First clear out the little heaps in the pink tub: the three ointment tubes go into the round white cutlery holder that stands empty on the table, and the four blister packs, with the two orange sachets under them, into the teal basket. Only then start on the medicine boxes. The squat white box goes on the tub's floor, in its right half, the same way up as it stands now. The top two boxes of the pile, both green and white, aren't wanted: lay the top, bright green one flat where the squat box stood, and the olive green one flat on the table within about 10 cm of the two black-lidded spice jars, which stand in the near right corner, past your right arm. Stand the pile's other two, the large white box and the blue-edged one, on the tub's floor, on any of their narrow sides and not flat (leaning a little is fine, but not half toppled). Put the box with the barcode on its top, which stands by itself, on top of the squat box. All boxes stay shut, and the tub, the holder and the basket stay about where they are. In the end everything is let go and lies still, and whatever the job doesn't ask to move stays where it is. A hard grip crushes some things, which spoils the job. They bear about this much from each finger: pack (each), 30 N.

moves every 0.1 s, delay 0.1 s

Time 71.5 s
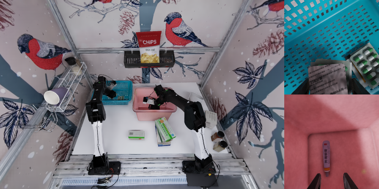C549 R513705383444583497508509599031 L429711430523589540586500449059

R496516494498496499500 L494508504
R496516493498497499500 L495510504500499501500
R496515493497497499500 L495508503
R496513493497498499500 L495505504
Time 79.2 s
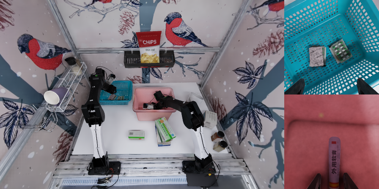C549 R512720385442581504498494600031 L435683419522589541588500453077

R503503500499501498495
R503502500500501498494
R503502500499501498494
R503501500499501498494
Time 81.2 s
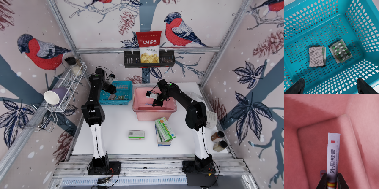C549 R522696390454588505529510595013 L435683419522589541588500453077

R507418494492522513500
R507419494492523516500
R507423490491523517500
R507425488491523518500
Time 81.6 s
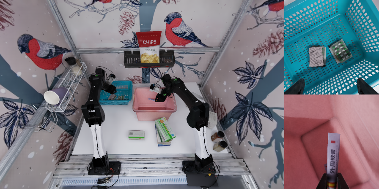C549 R527684393451587508548519585013 L435683419522589541588500453077

R507424488493523519500
R508425489494522520500
R508427491495522521500
R509432493495522521500
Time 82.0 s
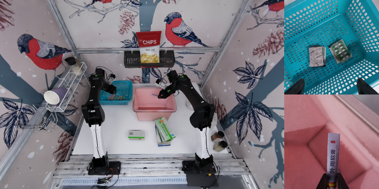C549 R533675394446583513565532568013 L435683419522589541588500453077

R509437495495522520500
R510442497495521520500
R510445498495521520500
R512448499495521520500
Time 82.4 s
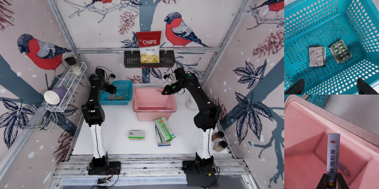C549 R540667396441578519576545547013 L435683419522589541588500453077

R513448500496521519500
R514448500496521519500
R514448501497520519500
R514450500497520519500
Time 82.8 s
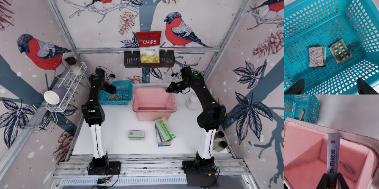C549 R548665400439575526579557521013 L435683419522589541588500453077

R515451500497520519500
R516452500496520518500
R517452500497520518500
R517454500497520517500
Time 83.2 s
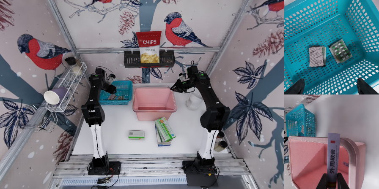C549 R558664403439572532575566495013 L435683419522589541588500453077

R517455499497519517500
R517455499497519517500
R518457499497519516500
R518459498496520516500
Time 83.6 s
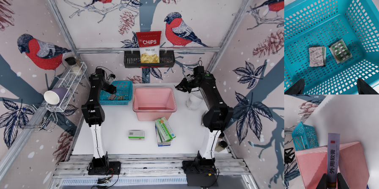C549 R568663406440570539564571470013 L435683419522589541588500453077

R518461498496520516500
R517462497496519516500
R517462497496519515500
R517463498496519515500
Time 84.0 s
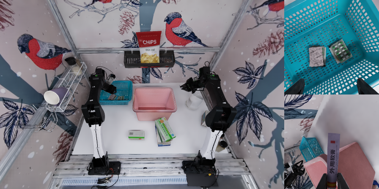C549 R578664408443570544547571448013 L435683419522589541588500453077

R518465498496520514500
R518467498495520514500
R518470499495520514500
R519472500494520513500
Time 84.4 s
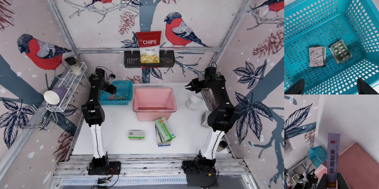C549 R587664408447570548526567431013 L435683419522589541588500453077

R519475500494520513500
R519478501493520513500
R519483500491521513500
R519485501490521513500
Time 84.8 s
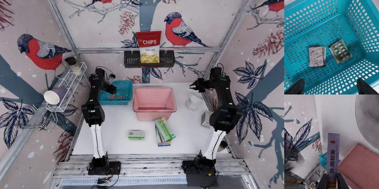C549 R596664409450570552503561421013 L435683419522589541588500453077

R518486500490521512500
R517486499490521512500
R516487498489521512500
R514488498489521513500
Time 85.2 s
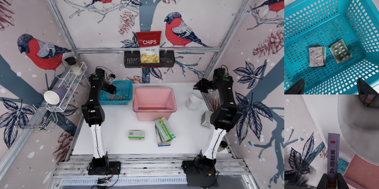C549 R604668410455573552480549415013 L435683419522589541588500453077

R513490499489521513500
R511491498489521513500
R509490499491519511500
R504486498494515509500
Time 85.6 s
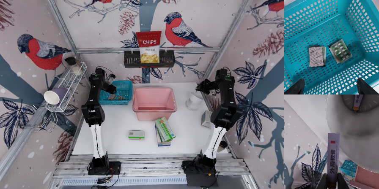C549 R611672411459576551458533416013 L435683419522589541588500453077

R502484498495513508500
R500483499497511507500
R499483500498509507500
R499485499498508506500
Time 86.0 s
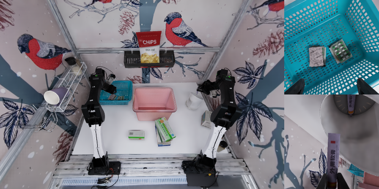C549 R614674411461578549445524420013 L435683419522589541588500453077

R499485499498508506500
R497484498499507505500
R496482498500506505500
R496481499501505504500
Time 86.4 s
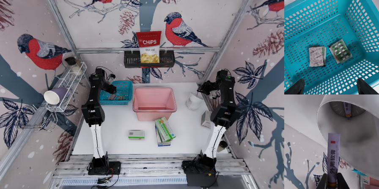C549 R615676411461579548439517423013 L435683419522589541588500453077

R496481499501504504500
R496481499502503503500
R495480499503501502500
R494479498503501502500
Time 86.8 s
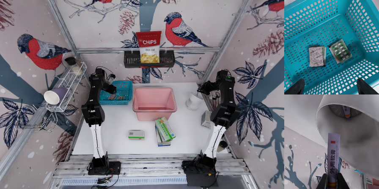C549 R616677411462579548436515425013 L435683419522589541588500453077

R493478498503500502500
R493478498503500502500
R494480499503500502500
R494487498
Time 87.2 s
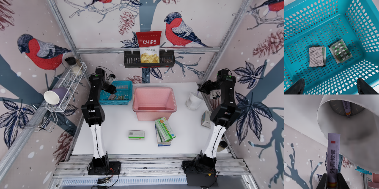C549 R616674411462578549435515426013 L435683419522589541588500453077

R494491498
R496492499
R497493499
R499493499
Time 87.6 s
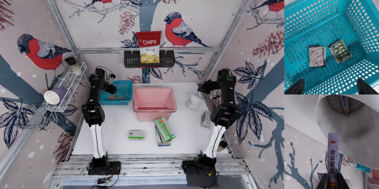C549 R615673411461578549435514426013 L435683419522589541588500453077

R499494500
R500494500
R500494500
R500494500
R500495500
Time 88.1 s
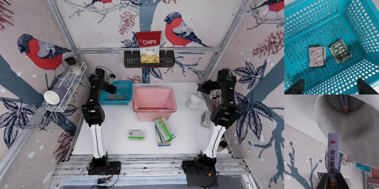C549 R615673411460577549435514426013 L435683419522589541588500453077

R500496500
R501498500
hold
R501502501
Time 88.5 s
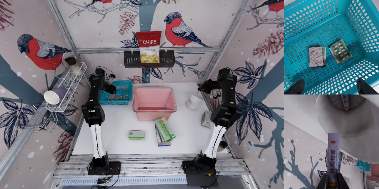C549 R614671411460577550435515426013 L435683419522589541588500453077

R500503501
R500502501
R501502501
R501502501
R500502501
R501510501499498498500
R503517500498497497500
R504524500497495496500
R505531500495495495500
R506534501494494495500
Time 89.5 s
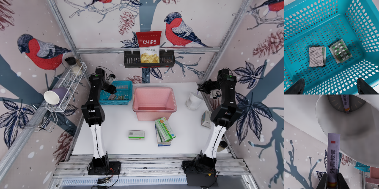C549 R615672411460577550437516424013 L435683419522589541588500453077

R507541501493495495500
R507546501491495495500
R507545499491495495500
R506537499493496496500
